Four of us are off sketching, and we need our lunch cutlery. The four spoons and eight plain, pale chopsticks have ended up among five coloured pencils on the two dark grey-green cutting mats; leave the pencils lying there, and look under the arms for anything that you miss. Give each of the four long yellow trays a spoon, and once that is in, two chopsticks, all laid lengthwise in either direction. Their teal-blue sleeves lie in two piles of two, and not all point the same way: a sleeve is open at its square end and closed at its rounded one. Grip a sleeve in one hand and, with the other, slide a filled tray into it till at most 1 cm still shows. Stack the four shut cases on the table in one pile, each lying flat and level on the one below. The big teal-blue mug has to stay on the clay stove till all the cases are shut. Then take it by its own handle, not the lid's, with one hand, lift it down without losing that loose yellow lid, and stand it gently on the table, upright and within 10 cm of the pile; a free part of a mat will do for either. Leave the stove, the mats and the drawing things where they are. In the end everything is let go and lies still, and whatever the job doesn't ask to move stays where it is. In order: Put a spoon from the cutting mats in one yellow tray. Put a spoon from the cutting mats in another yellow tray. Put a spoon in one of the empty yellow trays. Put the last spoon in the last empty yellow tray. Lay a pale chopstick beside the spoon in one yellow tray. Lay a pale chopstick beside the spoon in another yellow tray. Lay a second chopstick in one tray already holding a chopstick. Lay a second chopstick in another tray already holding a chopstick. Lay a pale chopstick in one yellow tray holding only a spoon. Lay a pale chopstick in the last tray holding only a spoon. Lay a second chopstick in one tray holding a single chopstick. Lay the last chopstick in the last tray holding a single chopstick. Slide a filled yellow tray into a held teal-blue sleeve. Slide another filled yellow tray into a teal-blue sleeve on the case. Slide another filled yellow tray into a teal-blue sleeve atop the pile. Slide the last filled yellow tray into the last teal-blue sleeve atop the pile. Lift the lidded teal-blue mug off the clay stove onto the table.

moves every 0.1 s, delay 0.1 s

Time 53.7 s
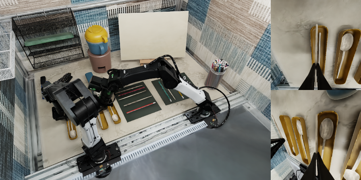C547 R452701394455589488582546534004 L416701381494599508594503535005

R499503499 L499497500
L500498500
L499498500
L500498500
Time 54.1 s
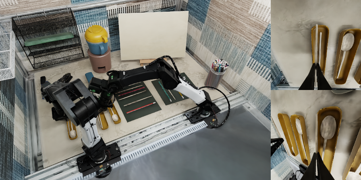C547 R451702393455589488582546534004 L416701381494599508594503535005

hold
hold
hold
hold
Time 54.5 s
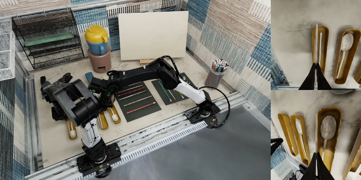C547 R451702393455589488582546534004 L416701381493599509593503536005

hold
R500487501
R500475501
R504479503500498499497
R507486504501496499497
R510497504501496498497
R509500503501496498497
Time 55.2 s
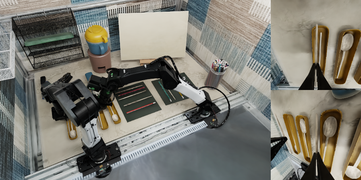C547 R452700393456589488582545536004 L416701381493599509593503536005

R506498502
R502495502
R501497502
R499495502500498503497
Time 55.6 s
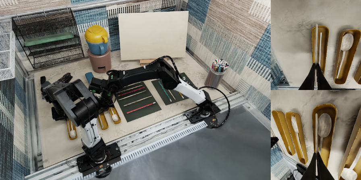C547 R454704393460591488583542537004 L416701381493599509593503536005

R498495502500498503497
R498492502500499503497
R498491503501499503497
R499491503
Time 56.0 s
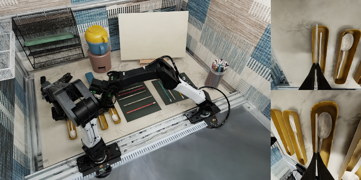C547 R454705393459590486582543537004 L416701381493599509593503536005

R500491504
R500491505
R501491505
R501491504
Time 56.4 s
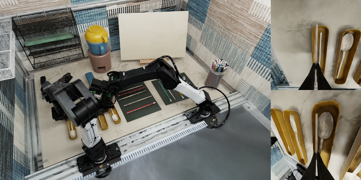C547 R453705392458590486582544537004 L416701381493599509593503536005

R501491504
R501491504
R500492504
R500493503
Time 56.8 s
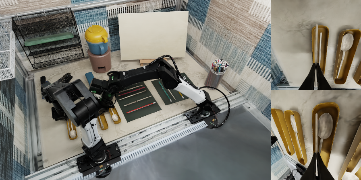C547 R454704393458590487581544538004 L416701381493599509593503536005

R499493500
R499494498
R499495498
R499497498
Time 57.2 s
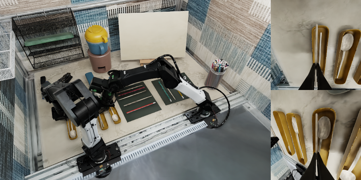C547 R454703394457590488581544538004 L416701381493599509593503536005

R499499498
R499500498
hold
R499503498 L501507498498500497496
R498507499499500499497 L502514497495499495496
R499510499499500498497 L503518496494499494496
R500514499499500497497 L504518495494499493496
